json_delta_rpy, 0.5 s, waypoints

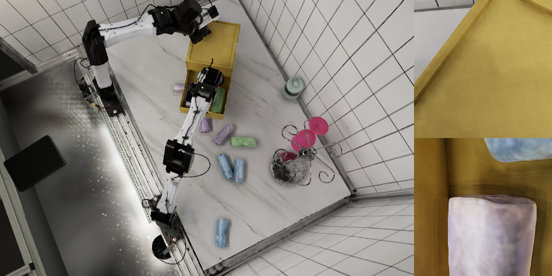R 326 90 115, -16 44 -89, 71 -57 -41, 46. L 486 265 236, 69 -5 -73, -8 -100 0, 0. Camera 163 -364 1391, 10 20 -97, 89 -45 0

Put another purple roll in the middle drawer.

{"right": {"position": {"x": 18.9, "y": -12.9, "z": 95.7}, "rotation": {"roll": 8.6, "pitch": -7.6, "yaw": -1.3}, "grip": 0.51}, "left": {"position": {"x": -3.7, "y": -0.8, "z": -8.7}, "rotation": {"roll": 0.1, "pitch": 2.0, "yaw": -0.1}}}
